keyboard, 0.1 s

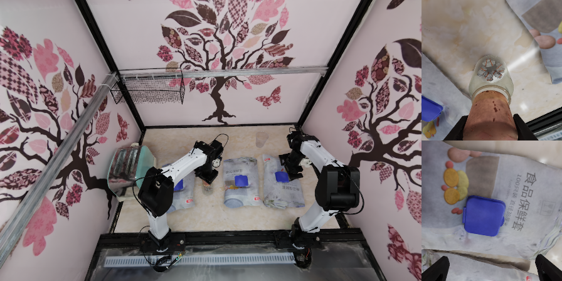R 375 803 443, 0 100 -2, 14 -2 -99, 91. L -45 790 395, -2 100 -2, 79 1 -61, 46. Camera 914, -2 77 64, 100 3 0

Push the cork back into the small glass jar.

L> f4 x5
